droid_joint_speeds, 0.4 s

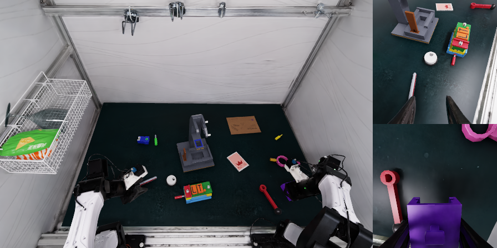R joints -37 66 40 -54 -11 -51, 182 -400 74, 25 5 -97, 26 -97 2, 60. L joints 13 51 32 -52 48 67, 190 221 124, 37 -67 -64, -88 -48 -1, 46. Camera -121 56 877, 64 -1 -77, -1 -100 1

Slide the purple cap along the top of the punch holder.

[0.54, 0.17, 0.19, -0.04, -0.03, -0.14, 0.51, 0.00, 0.00, 0.00, 0.00, 0.00, 0.00, 0.51]
